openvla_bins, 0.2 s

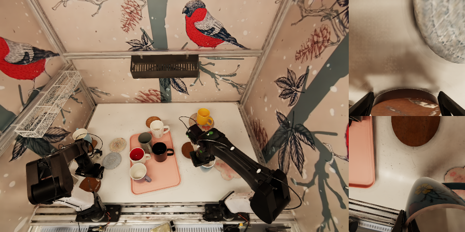R 123 230 765, -2 60 80, 96 -22 19, 6. L -444 334 853, 0 77 64, 99 10 -12, 84. Camera 877, -1 -65 -76

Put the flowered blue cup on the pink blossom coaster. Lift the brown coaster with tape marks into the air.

147 124 134 128 140 142 0 128 128 128 128 128 128 230
